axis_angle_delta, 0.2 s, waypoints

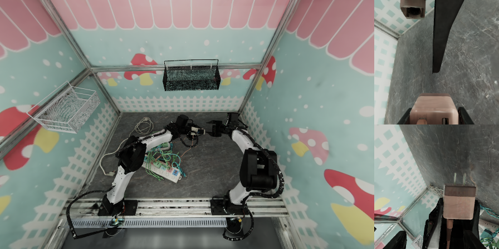R 431 -217 164, 51 68 -53, -75 6 -65, 57. L 438 -166 115, 29 -83 -48, -78 9 -62, 40. Camera -58 -76 795, 63 0 -77, -1 -100 0

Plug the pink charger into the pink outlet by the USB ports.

right position: -1.6 -5.8 -0.4; rotation: -0.97 -0.21 0.15 22.8; gripper: 5.8
left position: -2.7 0.2 3.7; rotation: 0.10 0.65 0.75 11.0; gripper: 0.0
